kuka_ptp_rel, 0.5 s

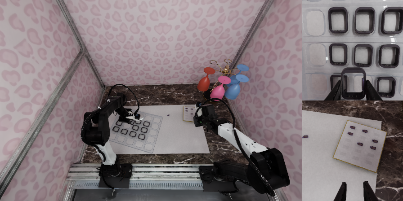R joints 16 72 42 -24 2 3, 315 -221 108, 57 12 -81, 21 -98 0, 27. L joints -1 103 72 -59 17 103, 316 246 68, -4 -30 -95, -97 25 -4, 37. Camera -117 36 887, 60 6 -79, 4 -100 -5

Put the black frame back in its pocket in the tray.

R: GRIP(29.7)
L: PTP_REL {A1 4.65, A2 1.57, A3 0.42, A4 -0.05, A5 -0.18, A6 5.46}
L: GRIP(0.0)
